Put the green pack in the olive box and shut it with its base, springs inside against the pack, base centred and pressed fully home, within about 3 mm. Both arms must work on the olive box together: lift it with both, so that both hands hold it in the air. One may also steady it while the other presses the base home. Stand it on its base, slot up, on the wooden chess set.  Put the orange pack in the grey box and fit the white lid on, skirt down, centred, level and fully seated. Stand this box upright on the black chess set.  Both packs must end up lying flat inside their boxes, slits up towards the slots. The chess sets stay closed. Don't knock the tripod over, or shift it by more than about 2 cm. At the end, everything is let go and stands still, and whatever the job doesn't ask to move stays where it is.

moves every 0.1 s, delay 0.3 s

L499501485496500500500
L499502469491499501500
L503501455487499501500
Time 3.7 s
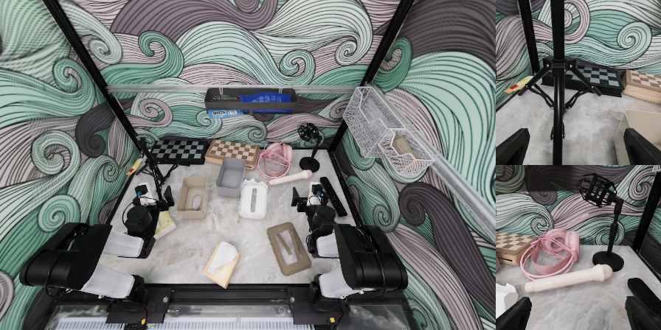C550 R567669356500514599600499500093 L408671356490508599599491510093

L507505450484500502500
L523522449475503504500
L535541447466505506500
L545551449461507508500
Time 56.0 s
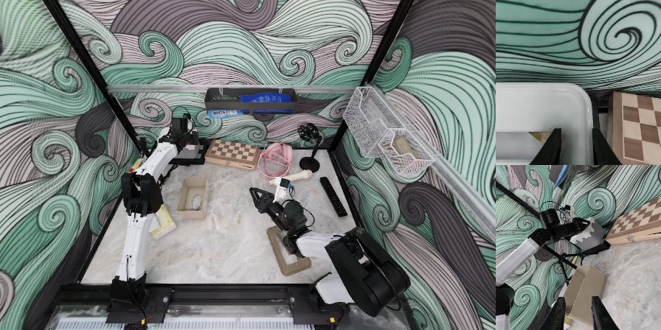C550 R510655346432502573547579541027 L432667437507555583600499493030

L501510502
L501507502
L501507502
L501507502
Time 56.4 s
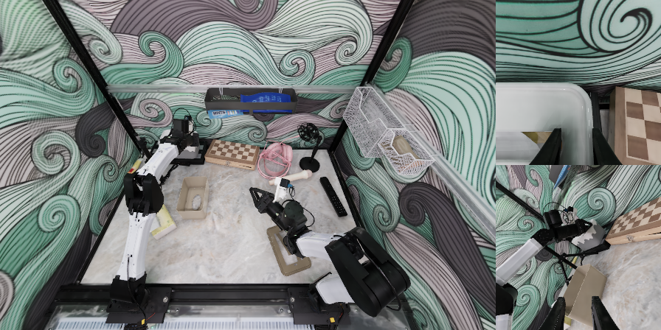C550 R510655346432502573547579541027 L432670437506557582600499493030

L501507502
L501506501
L501503501
hold
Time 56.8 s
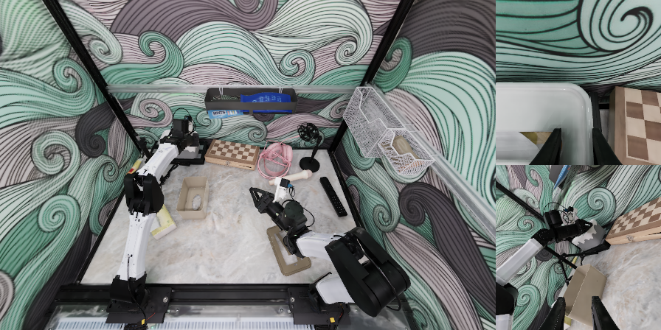C550 R510655346432502573547579541027 L432672437507558581600498492030

L501498501
L501498501
L501498501
hold
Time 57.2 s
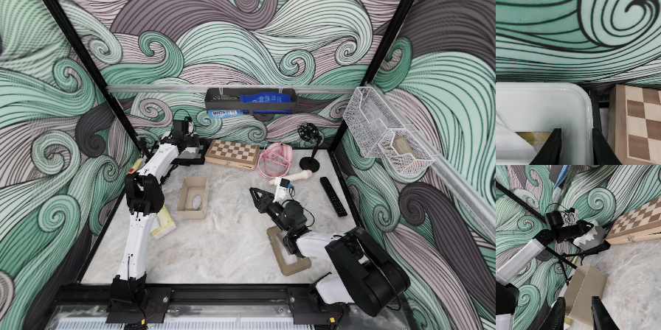C550 R510655346432502573547579541027 L432672437508558581600497492030

hold
hold
hold
L500502500
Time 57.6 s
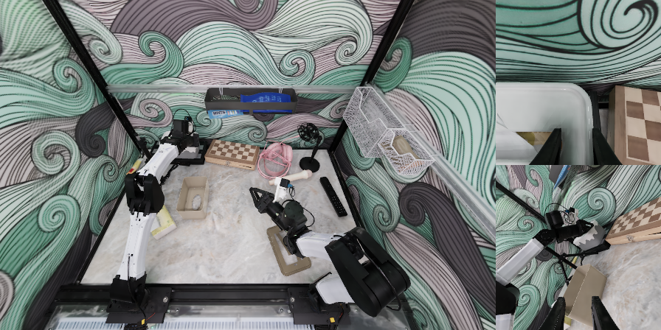C550 R510655346432502573547579541027 L432672437508558581600497492030

L500504500
L500508499
L500511498
L500509498
L500508497
L500509495497500501490
L499509494496500501490
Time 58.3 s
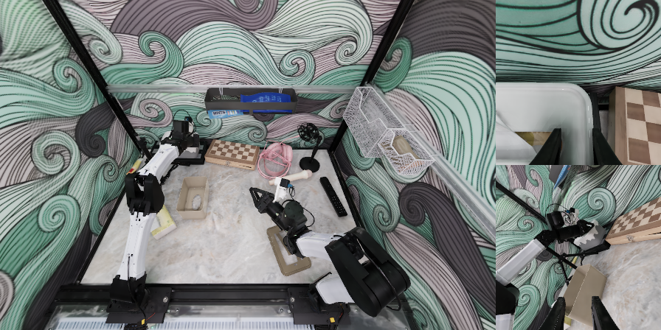C550 R510655346432502573547579541027 L432673438508556583600497492030

L499509495496500501490
L499509495496500501490
L500509495497500501490
L499508495497500501490
L499509495497500501490
L499509495496500501490
L499508495496500501490
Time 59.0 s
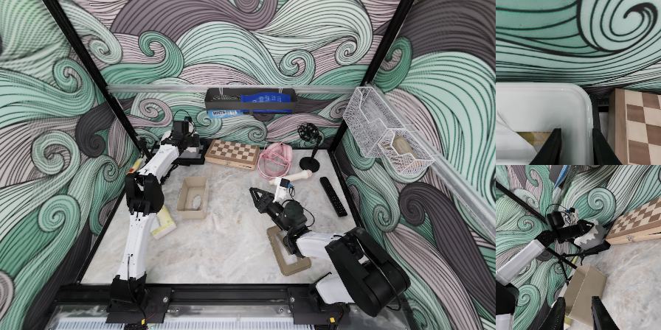C550 R510655346432502573547579541027 L432672438508555583600497492030

L499508495496500501490
L499508495496500501490
L499507496497500501490
L500507497
L499506497
L500506498
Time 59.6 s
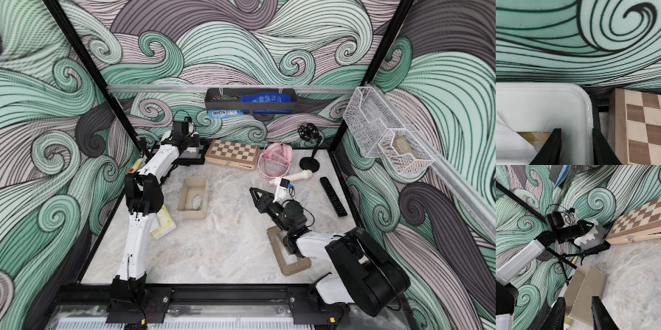C550 R510655346432502573547579541027 L432673438508556583600497492030

L499506498
L500505499
L500505499
L500505499
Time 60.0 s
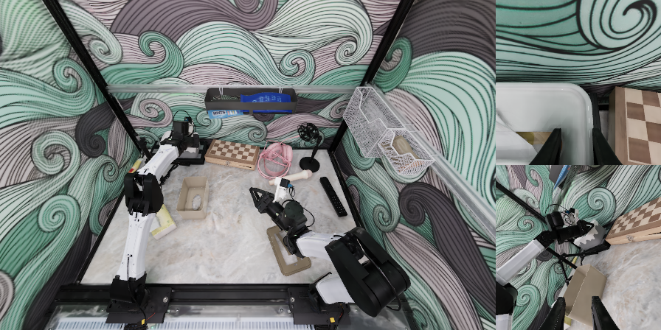C550 R510655346432502573547579541027 L432673438508556582600497492030

L500505499
L500505499
L500505499
L500505499
L500505499
L500505499
L500504499
L500504499
L500504499
L500502500499500500518
L500500500500500500518
L501499501501500500516
L499497503
L499491505505499499500
L500484507508499499500
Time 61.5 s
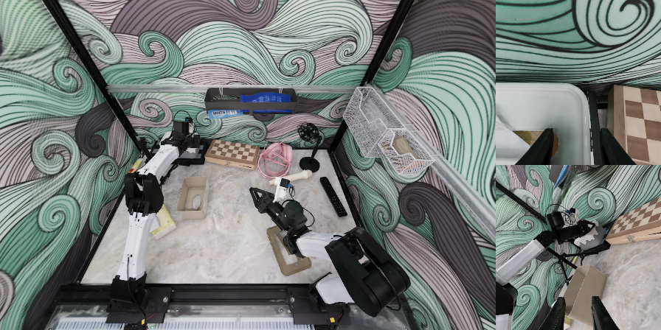C550 R510655346432502573547579541027 L433673437509557582600498491046

L500479509510499498500
L501474510512499498500
L501469510513500498500
L501464509514500498500
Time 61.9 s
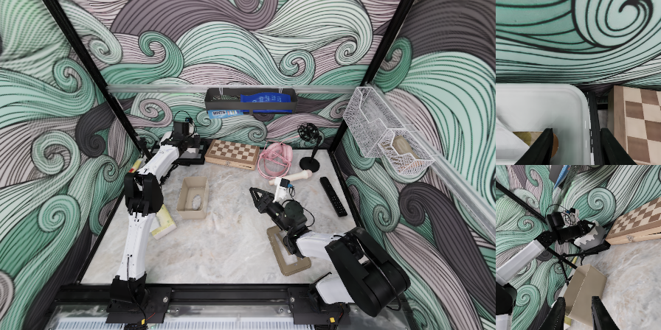C550 R510655346432502573547579541027 L433673437509555583600498491046

L501457501513500498500
L501450491511499498500
L501446488510499498500
L501442490511499498500
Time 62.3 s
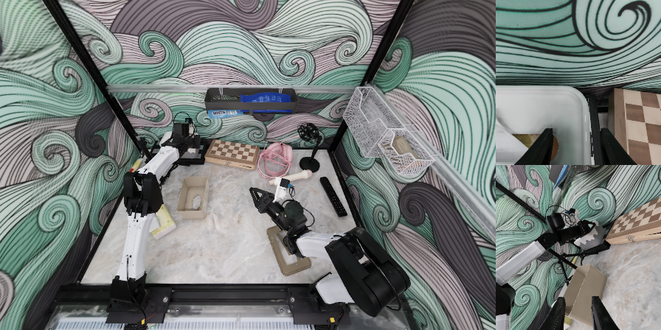C550 R510655346432502573547579541027 L433673438509552585600498491046

L500443499513499497500
L500443505515499497500
L501443509516499497500
L501443510516499497500
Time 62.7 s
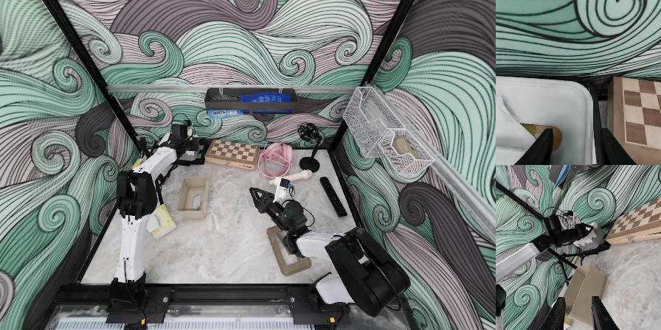C550 R510655346432502573547579541027 L432673431509557582600499491046

L501443511516499497500
L501443511516499497500
L501444511516499497500
L501446511516499497500
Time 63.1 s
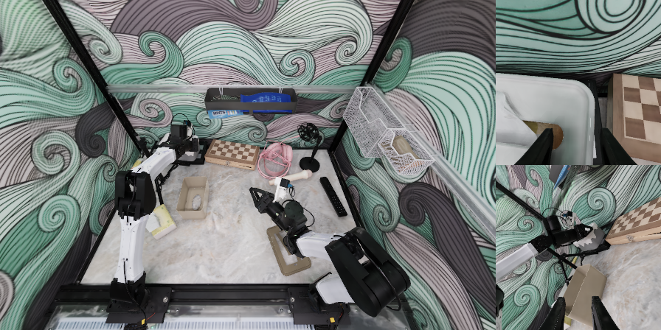C550 R510655346432502573547579541027 L432673430509557581600499491046

L501453512514499497500
L501466511512499498500
L501481509508500499500
L501495505504500500500
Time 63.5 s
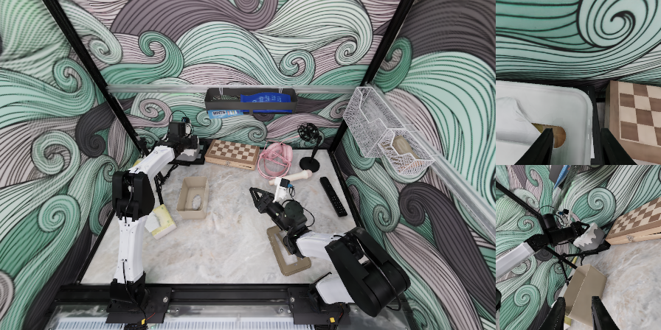C550 R510655346432502573547579541027 L432662432509550586600497491046

L501502502
L500504501
L501506500
L501507500
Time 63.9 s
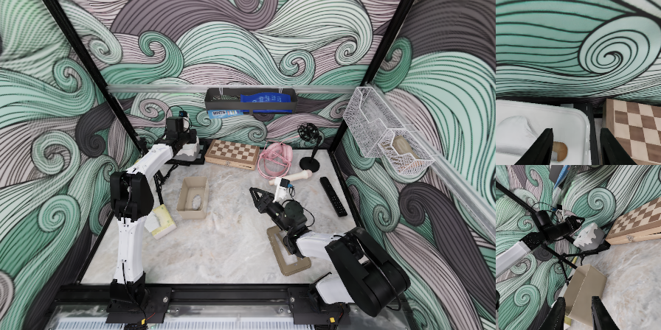C550 R510655346432502573547579541027 L432657433509544589600497491046

L501507499
L501507499
L501507499
L501507499
L501507499
L503499485
L506492470498499500500
L505488452496497498540
L503472446497494497540
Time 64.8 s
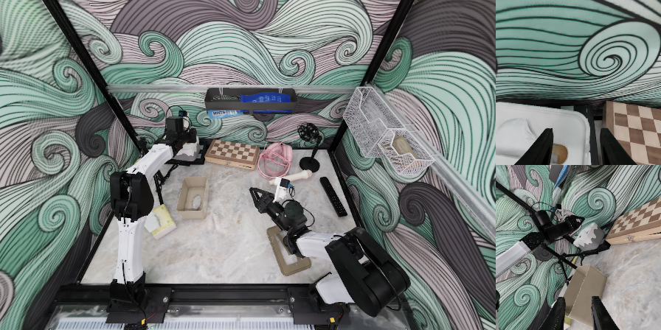C550 R510655346432502573547579541027 L432658433509545589600497492046

L492474438494489494528
L482488432489484493508
L474510424481481492505
L472523421477480492500
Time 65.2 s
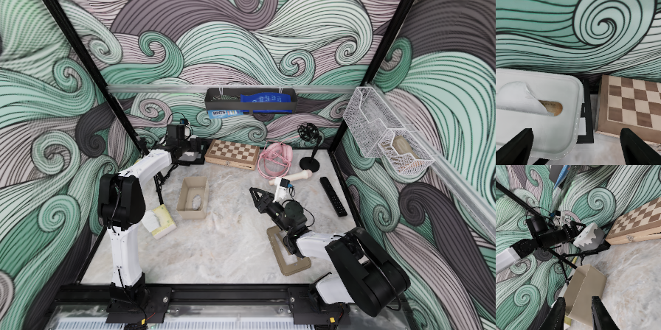C550 R510655346432502573547579541027 L434658416507552585600496494089

L473528419475480492500
L473527417475480492500
L473525415475480493500
L472524414475479493500
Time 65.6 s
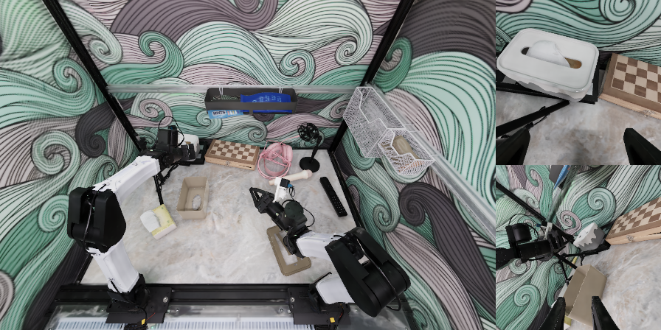C550 R510655346432502573547579541027 L427660393497566575599489513092

L473525415475480493500
L472528415475480493500
L471533417475480493500
L474538418475481493500
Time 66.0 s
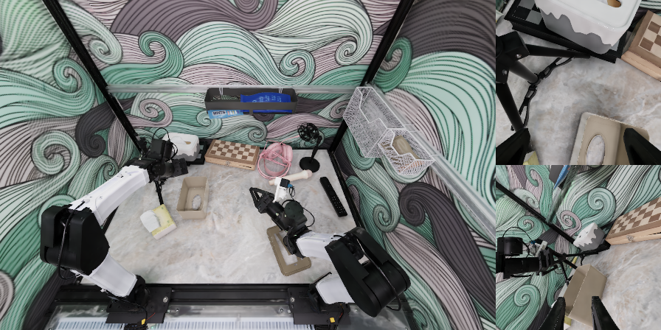C550 R510655346432502573547579541027 L422665369492581559594487531092

L479538426478483493500
L482537432480485493500
L487528448484488494500
L490520460488491496500
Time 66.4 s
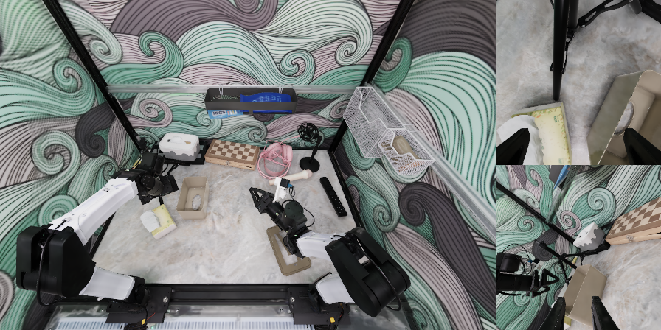C550 R510655346432502573547579541027 L412676344487592537586492551092

L495511475492494497500
L497506482494496498500
L498502488495497498500
L498502489495498498500
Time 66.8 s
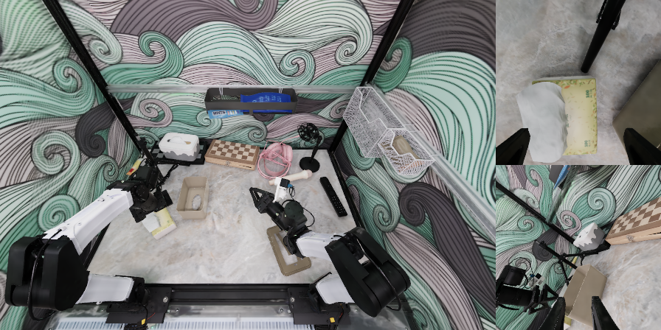C550 R510655346432502573547579541027 L410682334487595528581494558092

L498502489496498498500
L498502489496498498500
L499501490496498499500
L500501492497499499500
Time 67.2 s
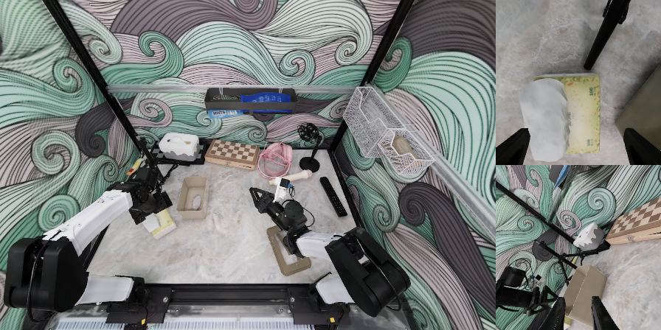C550 R510655346432502573547579541027 L409682334487595527581494559092

L500501495
L500501498
hold
hold
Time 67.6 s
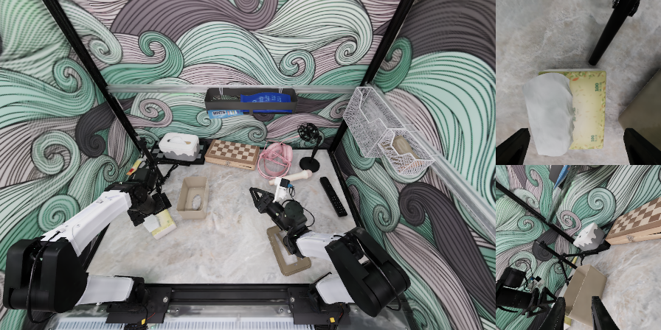C550 R510655346432502573547579541027 L409683332488596524580495560092

hold
L498513504502499501500
L497527508504499501500
L497536507503499501500
L497538510503499501500
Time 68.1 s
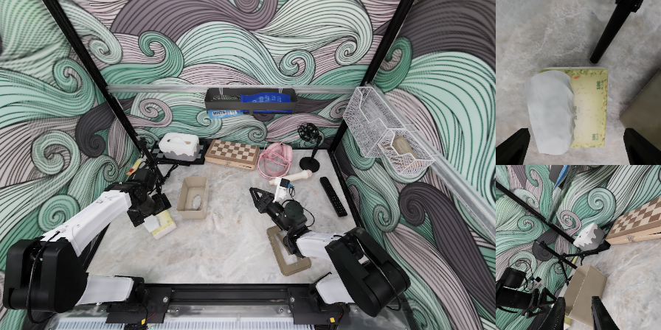C550 R510655346432502573547579541027 L409683331488596524580495560092

L498532510503500501500
L498527508502500501500
L498517506
L498509507
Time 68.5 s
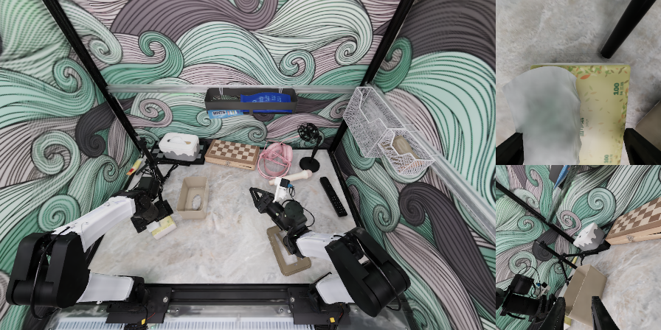C550 R510655346432502573547579541027 L409695330488597523579495561092

L498504507
L498504506
L498504504500500501460
L498504504500500501460
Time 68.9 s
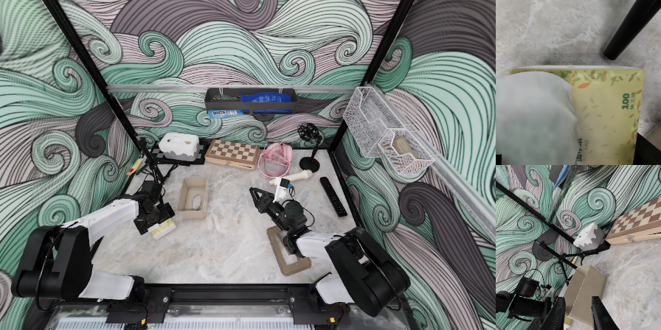C550 R510655346432502573547579541027 L409698330488597523579495561092

L498503503500500501460
L498503503500500501460
L498503503500500501460
L498503503500500501460
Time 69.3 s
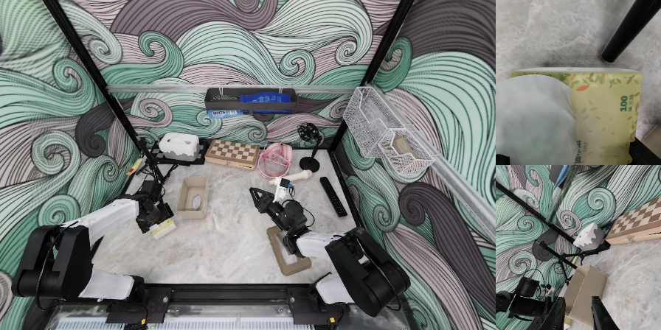C550 R510655346432502573547579541027 L409698330488596524579495561080

L498503503
L498503503
L498503503
L498503503
L498503503
L498503503
L498503503
L498503503
L498503503
L498503503
L498503503
L498503503
L498503503
L498487499498500501490
L498471494496500501490
L501459490497500501490
L504451488
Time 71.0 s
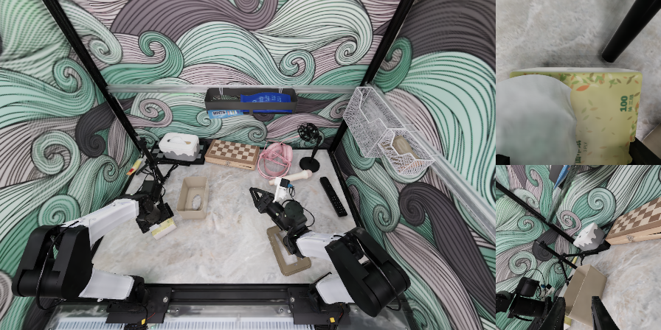C550 R510655346432502573547579541027 L409698330488596524579495561080

L513463469501500500490
L521478451
L533493442
L537501443497499500490
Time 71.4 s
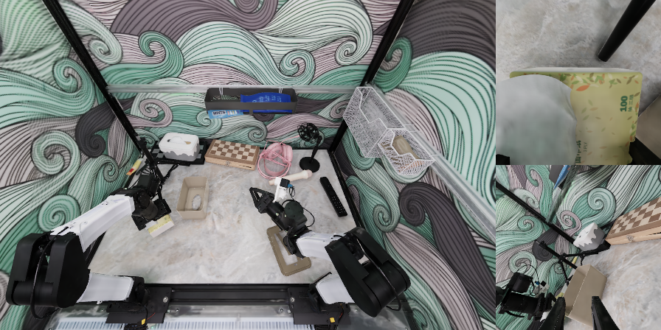C550 R510655346432502573547579541027 L409687329488596524579494561080

L546503459498499500490
L552502472500498500490
L558502482501498501490
L560502487501497501490
